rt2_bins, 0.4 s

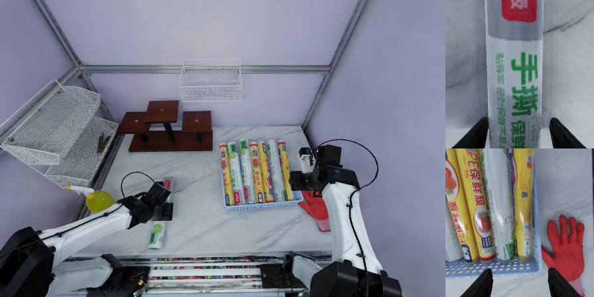R 285 -361 179, 47 1 -88, 1 -100 0, 56. L 230 188 28, 34 0 -94, 0 -100 -1, 68. Camera -50 -61 793, 63 -1 -78, -2 -100 0

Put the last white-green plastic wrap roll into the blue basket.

0 128 128 128 128 128 128 94 128 128 128 128 128 128 59
